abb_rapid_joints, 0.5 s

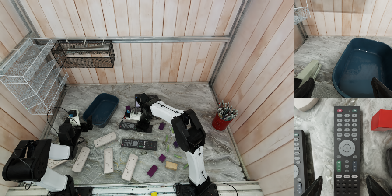R joints 33 117 87 -44 -16 -44, 351 -27 51, 6 37 -93, 98 -19 -1, 72. L joints 2 89 16 60 3 -1, 381 307 109, 98 -3 -22, -2 -100 3, 93. Camera -138 -68 891, 64 -1 -77, -2 -100 -1
T_ROB_R: MoveAbsJ [32.6,117.3,87.2,-44.5,-15.5,-44.5], vmax, fine, tool0;
T_ROB_R: g_MoveTo 72.5;
T_ROB_L: MoveAbsJ [2.0,88.8,16.3,60.1,2.8,-1.5], vmax, fine, tool0;
T_ROB_L: g_MoveTo 92.8;

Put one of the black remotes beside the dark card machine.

T_ROB_R: MoveAbsJ [32.5,119.1,84.9,-39.1,-15.9,-44.3], vmax, fine, tool0;
T_ROB_R: g_MoveTo 72.0;
